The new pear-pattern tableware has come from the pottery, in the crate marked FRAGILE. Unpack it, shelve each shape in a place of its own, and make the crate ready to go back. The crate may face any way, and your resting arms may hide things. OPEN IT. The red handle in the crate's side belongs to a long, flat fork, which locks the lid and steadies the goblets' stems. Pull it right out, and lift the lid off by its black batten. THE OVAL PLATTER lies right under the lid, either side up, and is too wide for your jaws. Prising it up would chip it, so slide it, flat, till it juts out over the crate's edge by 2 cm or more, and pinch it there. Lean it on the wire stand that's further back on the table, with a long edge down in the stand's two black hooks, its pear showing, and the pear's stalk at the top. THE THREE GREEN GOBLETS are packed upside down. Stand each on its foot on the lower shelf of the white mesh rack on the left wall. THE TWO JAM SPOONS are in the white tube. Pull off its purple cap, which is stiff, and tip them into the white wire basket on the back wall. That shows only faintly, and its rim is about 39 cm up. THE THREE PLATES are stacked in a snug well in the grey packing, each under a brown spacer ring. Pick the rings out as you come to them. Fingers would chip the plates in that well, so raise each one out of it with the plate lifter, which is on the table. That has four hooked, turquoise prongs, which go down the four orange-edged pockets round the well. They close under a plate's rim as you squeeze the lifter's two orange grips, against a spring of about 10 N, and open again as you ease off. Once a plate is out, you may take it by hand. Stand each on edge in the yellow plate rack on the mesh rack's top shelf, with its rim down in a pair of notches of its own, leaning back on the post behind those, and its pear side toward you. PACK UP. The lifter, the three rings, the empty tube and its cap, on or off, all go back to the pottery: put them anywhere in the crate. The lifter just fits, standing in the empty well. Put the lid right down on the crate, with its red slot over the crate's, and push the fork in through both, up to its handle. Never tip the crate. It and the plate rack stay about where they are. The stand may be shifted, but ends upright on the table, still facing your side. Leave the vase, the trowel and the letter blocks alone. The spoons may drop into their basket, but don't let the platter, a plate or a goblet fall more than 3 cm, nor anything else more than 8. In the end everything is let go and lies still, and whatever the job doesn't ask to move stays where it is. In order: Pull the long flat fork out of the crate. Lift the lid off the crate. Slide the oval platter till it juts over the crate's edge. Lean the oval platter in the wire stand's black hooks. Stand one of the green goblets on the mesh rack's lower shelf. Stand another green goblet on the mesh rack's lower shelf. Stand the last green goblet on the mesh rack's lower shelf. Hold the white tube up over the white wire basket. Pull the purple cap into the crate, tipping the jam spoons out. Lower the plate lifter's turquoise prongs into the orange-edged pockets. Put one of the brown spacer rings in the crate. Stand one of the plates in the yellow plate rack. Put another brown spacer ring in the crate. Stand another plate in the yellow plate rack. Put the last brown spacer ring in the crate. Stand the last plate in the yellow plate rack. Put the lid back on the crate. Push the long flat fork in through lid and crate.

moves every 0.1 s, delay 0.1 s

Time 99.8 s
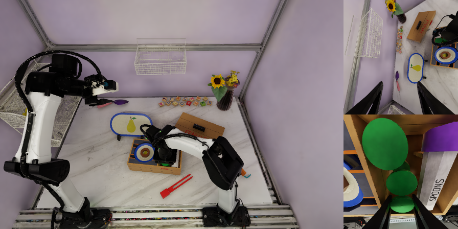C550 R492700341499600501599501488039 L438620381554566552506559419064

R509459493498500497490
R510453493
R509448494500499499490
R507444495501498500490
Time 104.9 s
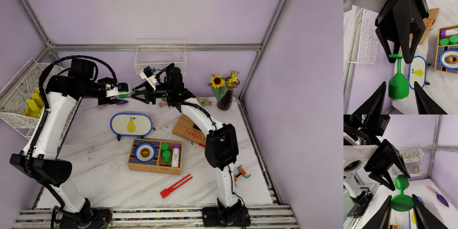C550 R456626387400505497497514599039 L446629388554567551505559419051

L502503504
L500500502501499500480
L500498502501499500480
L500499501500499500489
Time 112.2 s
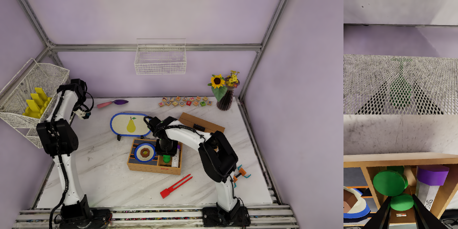C550 R493700351501600501599499488039 L351674400421562503498502400047

R498500501 L503499498
R502486498499500500490 L502497499
R506472494498500498490 L501495499
R507458492 L507475498503500507500
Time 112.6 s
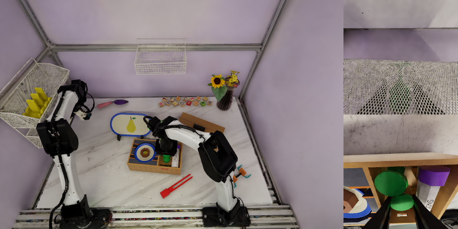C550 R493700351500600501599500488039 L351676400423563503497500400047

R510448490498500498490 L513457497504499514500
R512444489498499498490 L525454498503502518500
R512441489498498498490 L533457498502504518500
R499436500504493505490 L541462498502507516500
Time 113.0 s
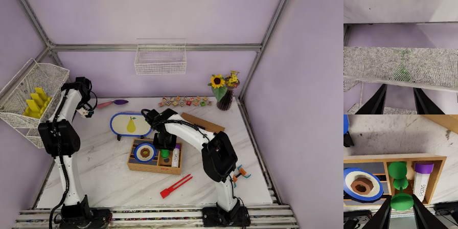C550 R491688352499600502599501488039 L358668401418556508493503400047

R487434510510487511490 L546466498503509515500
R480438519518479519490 L556478497503513508500
R477443522523473524490 L564488498503516501500
R476444523528468528490 L561492499507514484500
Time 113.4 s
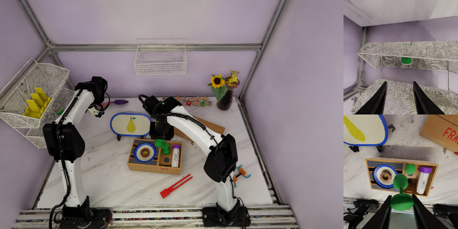C550 R485670358485598512599515501039 L377660401415548521478503403047

R471436527534465533490 L555495501510512469500
R467432527537463535490 L546492499513507454505
R464429527539461537490 L541485495514504445505
R464430526540461537490 L549474490513504440507
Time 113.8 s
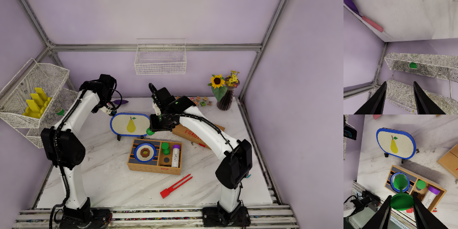C550 R478658365452584526586537536039 L396657400436567538466520408050

R465429524541461537490 L556469485511505437500
R465429521541461537490 L567460478508508436505
R465428518541461538490 L574454472506510435500
R465430517541461538490 L574443464504513436505
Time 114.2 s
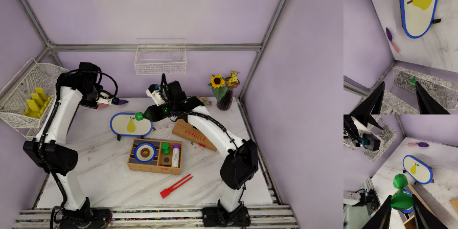C550 R469644375420554527554544572039 L411644396484585551480548415057

R467437516539461536490 L572433458503514438500
R470449520535466531490 L560431460505514448505
R474453524533471528490 L550433463506513456500
R485459511525480520490 L536463478502509471500
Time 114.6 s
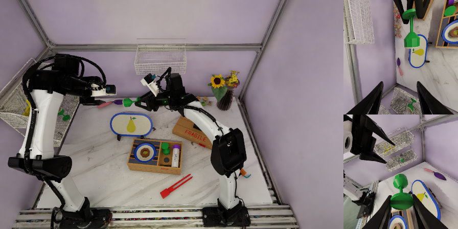C550 R459636386403520509515532594039 L429624384536574556498561421063

R495465499518487513490 L526488494498506482500
R502469489512492508490 L518507505495503490500
R503469489510495506490 L513515511494502494500
R503474492508497505490 L510511511496501495500
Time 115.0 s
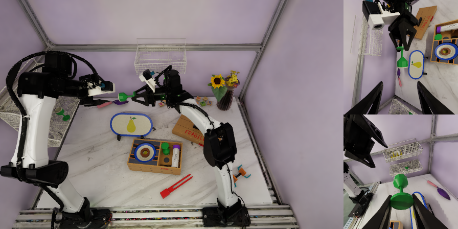C550 R455632389400509498500521598039 L435618378551567554504561421064

R503477493507499504490 L508506511498501495500
R504480495506499503490 L506505511498500496500
R504482495504500502490 L505504510499500496500
R504484495503500502490 L505504509499500496500
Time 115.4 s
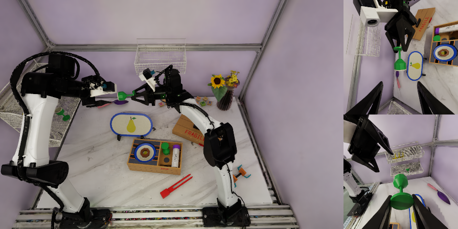C550 R455630388400507497498517599039 L436619379552567553504560420064

R503488496 L505504509499500497500
R502493498 L504501507
L503501506
R499505502 L502501505
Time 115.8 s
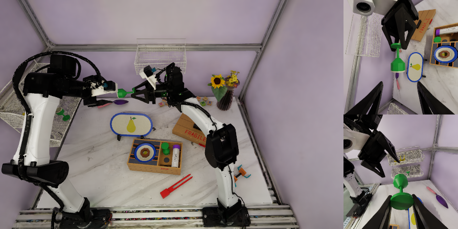C550 R456625387400504496497513599039 L437620380553567552506559419064

R499506502 L501499503
R499506502 L500497500
R499506502 L500497499
R499506502
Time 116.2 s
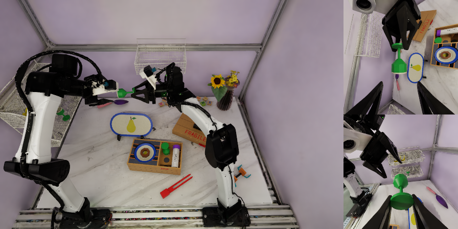C550 R456625387400504496497513599039 L438620381553566552506559419064

R499506502
R499506502
R499505502
R499505502
R499505502 L505504508501497501496
R500505502 L510508516501493503500
R499505501 L516516520500493504493
R499505501 L517522521499494504495
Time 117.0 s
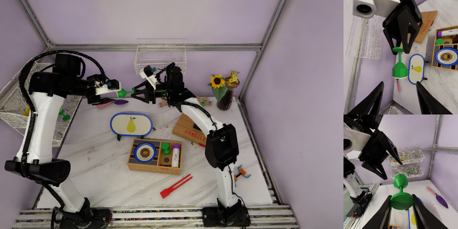C550 R456625387400504496497513599039 L441620382553566553506560420060

R500505501 L511524521498494504494
R500505501 L506523520498494503500
R500505501 L502519517498495503495
R499504501 L500517513498496503500
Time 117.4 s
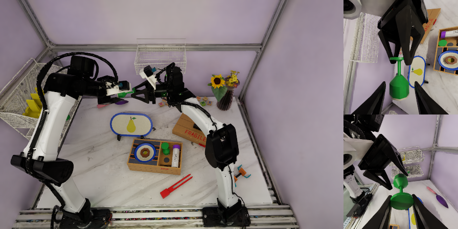C550 R456625387400504496497513599039 L447625386551568553507558419052

R500504501 L498511509499497502500
R500503501 L497505504500497502500
L496504503500497501480
L496504503500497502480
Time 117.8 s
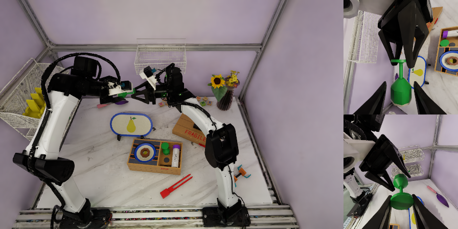C550 R456626387400505496497514599039 L448627388550568553507558419046

L496504503500498502489
L496503503501498502493
L496503503501498502493
L496503503501498502493
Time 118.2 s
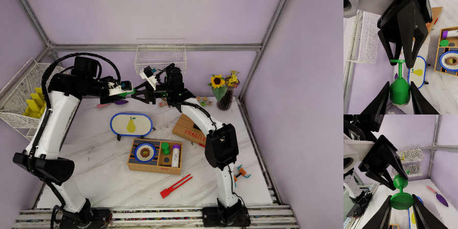C550 R456626387400505497498514599039 L448627388550568553507558419038

R500499499500500500521 L496502502
R499498498500500500521 L496501501
R499497498501500500515 L496500501
R499497498 L498497499
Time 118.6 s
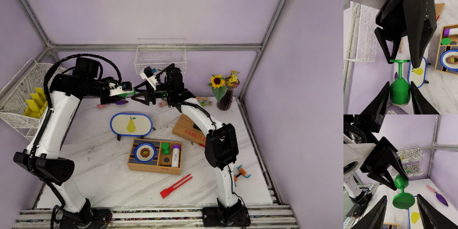C550 R456627388400505497498515599058 L447629389548570554507558419038

R500497499 L500495498
R500496499 L500495498
R506498496501499500500 L500495497
R511500493501497499500 L500496498
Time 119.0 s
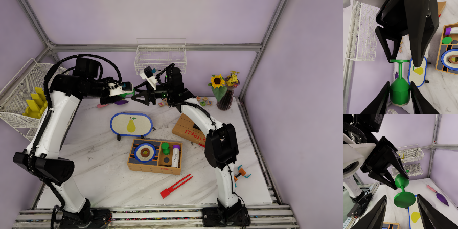C550 R456627388400506497498515599059 L447629389547569554508558419038

R529511496499502494500 L473510495496498509490
R545517500497508490500 L447524493492496519490
R552526495496515481500 L430527494491492532490
R549533488497520474500 L424524496491491541490
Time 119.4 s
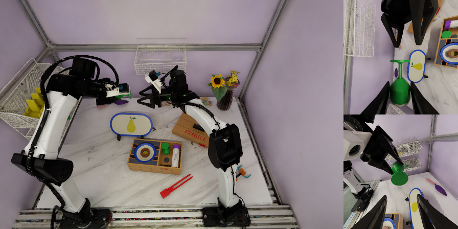C550 R464634389401513501504521598059 L439630388540574554505557418038

R538547473495521467496 L434523500492492548490
R530560463492521463500 L439529502490492553490
R530569462490522460495 L439536501486490557490
R532572464489524458500 L438535501486489559490
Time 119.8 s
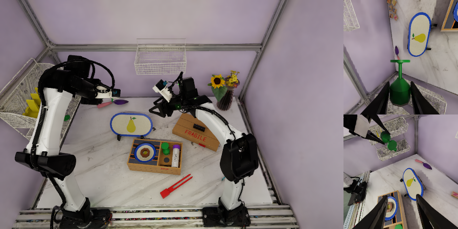C550 R476647381411542519531523592055 L421633388501584555489555417038

R538571467490526458500 L435527500488488559490
R541568468490527458500 L433521499490487559490
R534564469492524462494 L436513500493487559490
R527560471494522466494 L439505501495488559490
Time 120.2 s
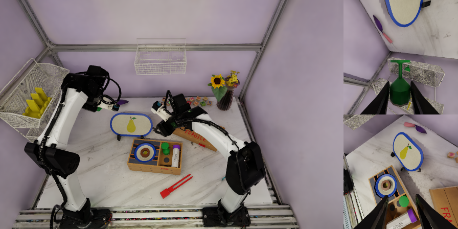C550 R484669369442577527557515581052 L405645388452577541474532409038

R520555478495516474500 L444512495492491554490
R516551485497513480500 L448520489487492549490
R513538496498509488500 L463510490490494534490
R509529502499507493500 L476496495496496522490
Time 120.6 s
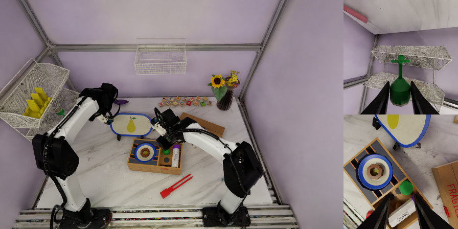C550 R489686360468591527569503572048 L391656386419551529470507405038

R504516504501504498500 L486486500500497514490
R501510505502503500500 L490490498499498510490
R500508504 L491494496497498508490
R500505503 L492495495496498507490
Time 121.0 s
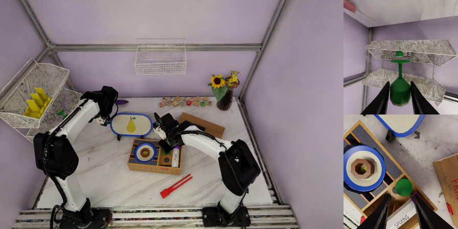C550 R491692360473592527572501569048 L388655387414542529471506404038

R499503503 L493497495496498506490
R500504502 L495499496496499504490
R500503502 L497501497496499503490
R500504502 L499503499497500501490
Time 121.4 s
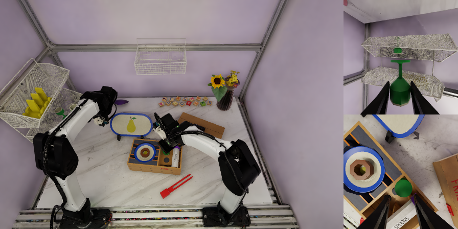C550 R491692360472592528572501569048 L386653386412538527472503404038

R500503501 L500503500
R500503501 L501504501
R500502500 L501503501
L501504501
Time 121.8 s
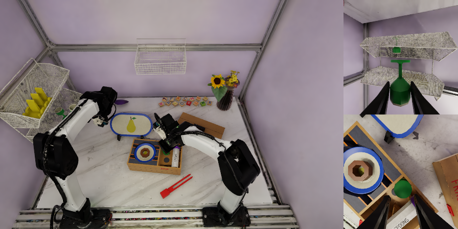C550 R491693361473592529573500568048 L386653385411538526472501404038

L501503502
L501503502
L501503502
hold
hold
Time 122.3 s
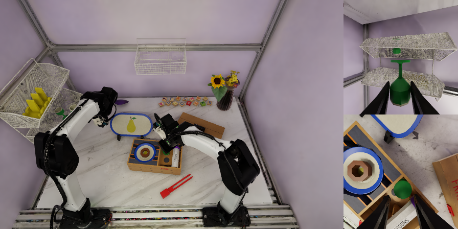C550 R491693361473592529573500568048 L386654385411538526472500404038

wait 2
R501502500500503501500 L482501502501495502490
R502503501501506501500 L464502503502490506490
R502505500501506501500 L450504503502487506490
R501505501502505501500 L446503502503486507490
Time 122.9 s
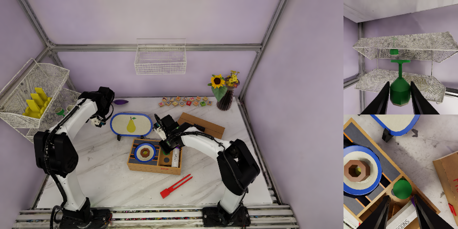C550 R492695360474592529575501566048 L379656385409537520478499402038

R499506501502503501500 L454507501502488503490
R498507501 L462513500501490500490
R498507502 L471520502501493492490
R498508501500500500500 L477525504502495486490
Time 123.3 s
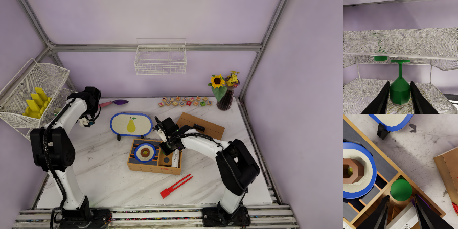C550 R492698360475592530577500563048 L363660384407535506493497400038

R496504504 L484527506503497480490
R493500506501500501500 L489530507503498477490
R492495508 L494529507503499478490
R490491510503500502500 L497528505503500480490
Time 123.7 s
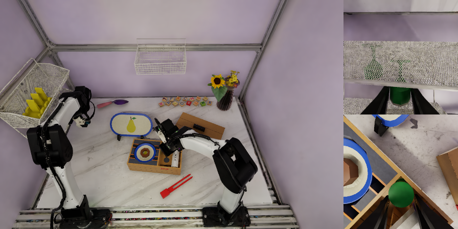C550 R492701360476593529577500563048 L356668385414550501499500400038

R492493507502500502500 L501526502501501485490
R495495504501500501500 L503525500499501490490
R496495503501500501486 L504516500500501494490
R496495503501499501486 L504508500501501497490
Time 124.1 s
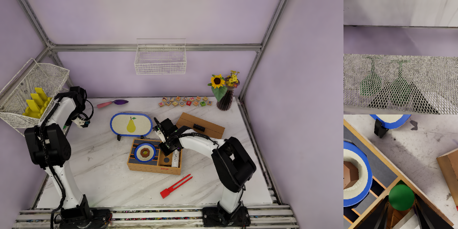C550 R492701361476593529578500563045 L354674385421561501500501400038

R496495503501499501492 L503503500501501498514
R496495503501499501495 L503503500501501498510
R496495503501499501495 L503503500501501498507
R496495503501500501495 L503503500
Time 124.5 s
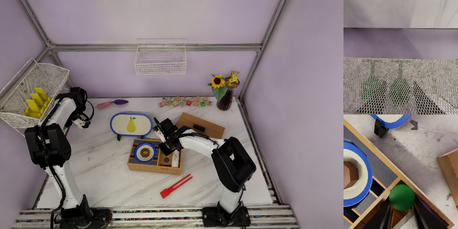C550 R492701361476593529578500563039 L355675385421561501499500400048

R496495503501500501505 L503502500
R496495503 L502501500
R498492502502500502500 L502500500
R500490500503500503500 L502500500
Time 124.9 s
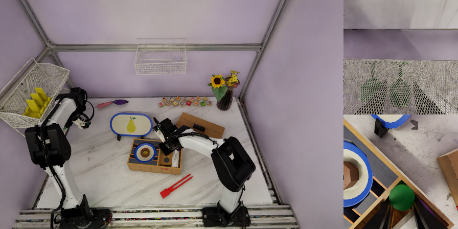C550 R491701361476593529577500563039 L355675385421562501499500400048

R502490498503500503500 L511488500500500505500
R504490496503500503500 L519476500498500511500
R505490494503500502500 L528463501500503515500
R507492492 L535453504502508517500
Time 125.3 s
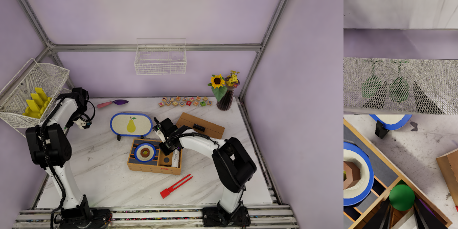C550 R491700361475592530577500563039 L358673385420560501498500400048

R506498492 L541453501503512517500
R506503492499500500500 L545451496504514517500
R505503494499500500514 L557464495504517509500
R503501495500500500513 L566480498504519501500
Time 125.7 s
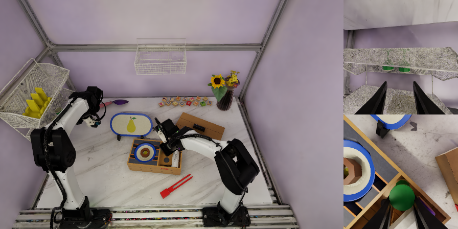C550 R492699360475592530577500563041 L373664386415551515483501401048

R503501496500500500509 L563490503506515483500
R504501495 L557494507508511468500
R506503492495500496500 L549487509511505453505
R509505490490500491500 L546479507513502445505
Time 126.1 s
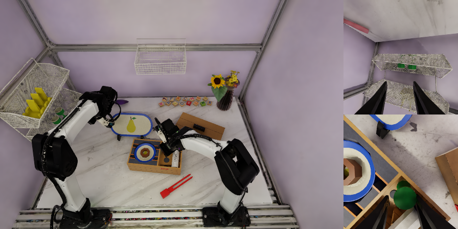C550 R492699360475592530577500563051 L394662387429563532467510406048

R504504495489500491500 L554468502512502441507
R498504502490500492500 L561462497510504439500
R501506499492500493500 L571452490508507438505
R504505496494500495500 L575445484507510437500
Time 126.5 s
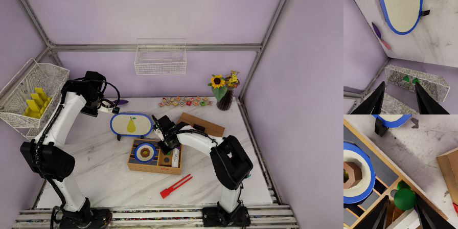C550 R491699361480595524577500563051 L408652390473586543479539410056

R504505496497500497500 L574432476507512439505
R503505496497500498500 L571421471507514441500
R503505496497500498500 L559419471509514450505
R503505496497500498500 L547422473511513459500
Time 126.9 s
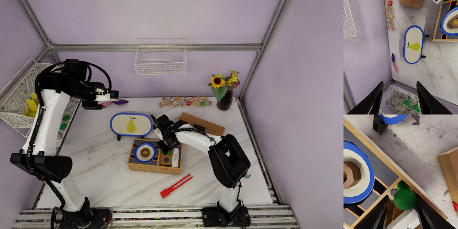C550 R491699361482596522577500563051 L427633386528581551496554416062

R503504497 L533453482506509473500
R502501498 L524478492503506484500
L516495499500503492500
L512502503500502495500
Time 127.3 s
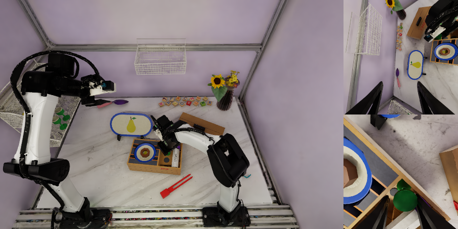C550 R492700360483597520577500563051 L435620380551568552505558419064

L508498504501501497500
L508494503503501497500
L507489502504501497500
L507490502504501498500
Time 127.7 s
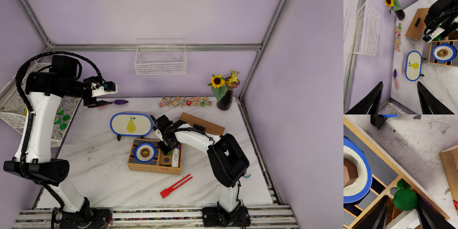C550 R492700360484597520577500563051 L436623381552569551506556417064

L507490500504502498500
L507490500504502498500
L505490500503501498500
L503492500
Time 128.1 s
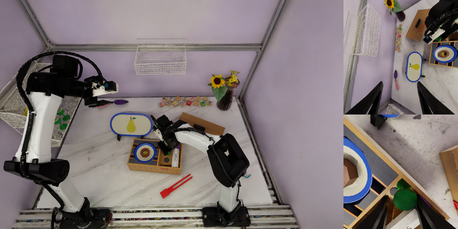C550 R492700360484597520577500563051 L437622381553568551506557418064

L502493500
L501496500
hold
hold
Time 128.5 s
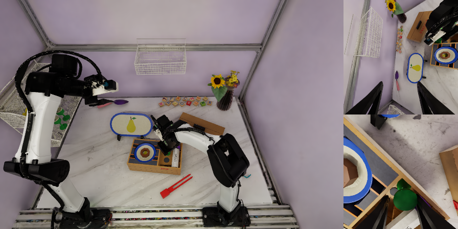C550 R492700360484597520577500563051 L438620381554566552506558419064

hold
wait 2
R503502499497509498500
R505503498494518496500
R506503498493523496500
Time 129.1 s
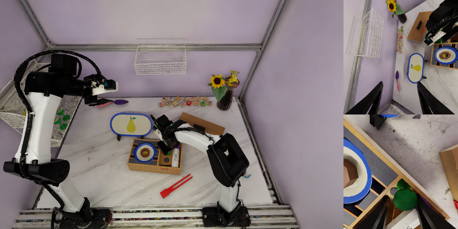C550 R492700360484597519579501561051 L438620381554566552506559419064

R507503498493524495500
R504502501494521496500
R501500504496519496500
R501501503498513497500
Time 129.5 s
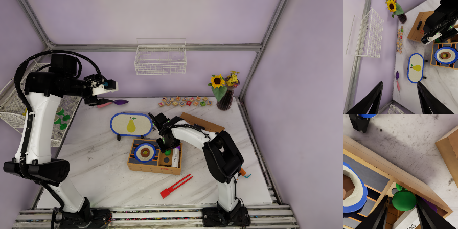C550 R493700361491598515590502544051 L438620381554566552506559419064

R500501502500509499500
R500502501501505500491
R500502501501503499491
R500502501501502499495
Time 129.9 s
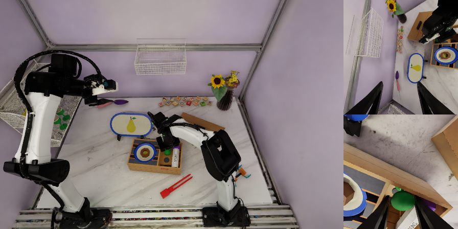C550 R493700361493599514593501536045 L438620381554566552506559419064

hold
hold
hold
R500500500501500500487
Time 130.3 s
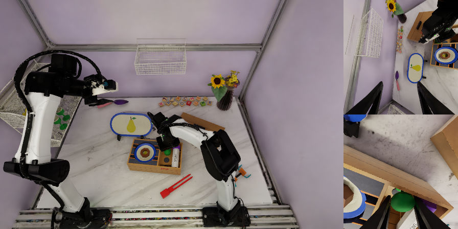C550 R493700362494599514594501535043 L438620381554566552506559419064

R500500500500500500487
R500500499500500500491
R501500499500500500491
R501500499500500500492
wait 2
R505489494498500498490
R509477490496500497490
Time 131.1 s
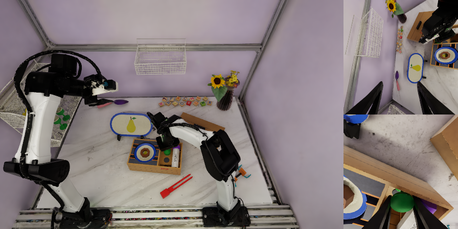C550 R493700362494599515594501535039 L438620381554566552506559419064

R509462489496500497490
R508450490497500497490
R505443493499499500490
R503439494500498501490
